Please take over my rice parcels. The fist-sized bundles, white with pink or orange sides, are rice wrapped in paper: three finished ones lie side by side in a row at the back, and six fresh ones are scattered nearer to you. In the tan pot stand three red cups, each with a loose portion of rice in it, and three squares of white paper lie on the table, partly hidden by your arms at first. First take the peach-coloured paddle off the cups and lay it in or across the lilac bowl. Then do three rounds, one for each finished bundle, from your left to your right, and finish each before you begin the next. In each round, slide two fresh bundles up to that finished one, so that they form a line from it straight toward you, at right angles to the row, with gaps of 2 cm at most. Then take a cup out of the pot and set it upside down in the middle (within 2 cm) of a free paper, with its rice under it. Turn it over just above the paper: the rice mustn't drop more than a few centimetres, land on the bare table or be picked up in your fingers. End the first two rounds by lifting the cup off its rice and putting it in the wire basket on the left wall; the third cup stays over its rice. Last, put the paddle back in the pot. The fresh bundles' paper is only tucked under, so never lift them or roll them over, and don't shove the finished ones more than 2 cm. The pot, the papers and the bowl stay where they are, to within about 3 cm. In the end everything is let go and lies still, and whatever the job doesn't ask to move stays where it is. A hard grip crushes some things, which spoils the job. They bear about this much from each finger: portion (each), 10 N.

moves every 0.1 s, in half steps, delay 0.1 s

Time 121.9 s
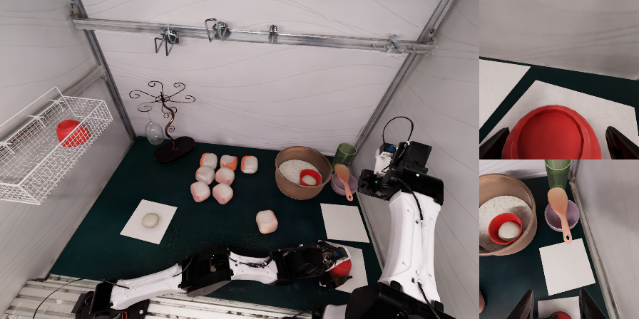C546 R603630353520576561595500469041 L596693316596524517518500402086

L500496502500500500482
L500496500500500500482
L500496500500500500482
L500496500500500500491
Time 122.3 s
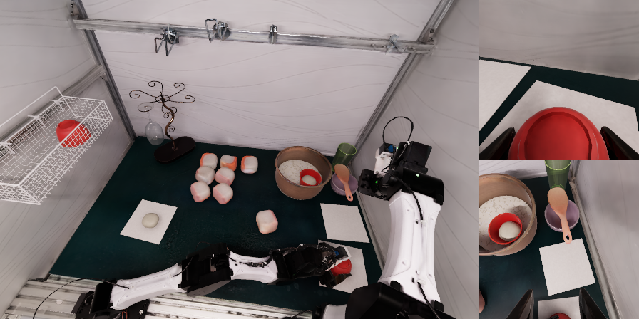C546 R603630353520576561595500469041 L596692317596524517518500402081

L500496500500500500491
L500498500500500502491
hold
L502504500
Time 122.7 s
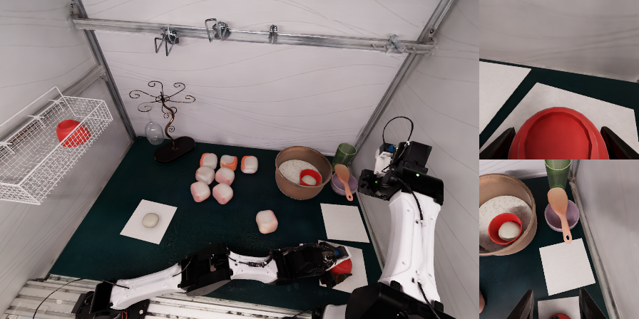C546 R603630353520576561595500469041 L596692317596523517518500402081

L506504499
L510502497
L516498496
L518502498
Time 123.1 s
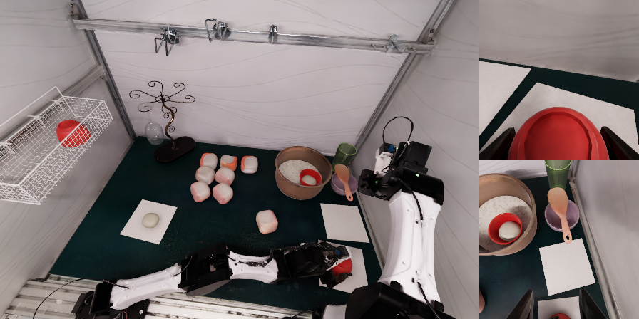C546 R603630353520576561595500469041 L597689317596524517518500402081

L518516498
L514540496
L509566495497500508490
L503592496498500514490
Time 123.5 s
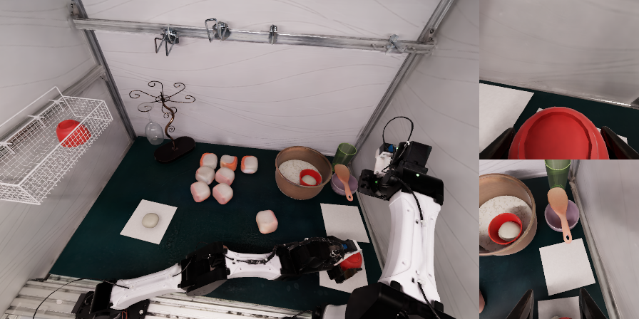C546 R603630353520576561595500469041 L600679317597517518518500402081

L499600494496500517490
L499594494496500515490
L499580494498500512490
L499572494497500508490
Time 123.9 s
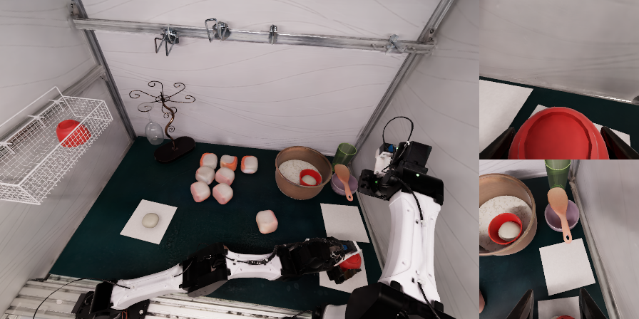C546 R603630353520576561595500469041 L600683317596520518518500402081

L497568494497500508490
L497554494497500508490
L497544494499500508490
L497542494499500508490
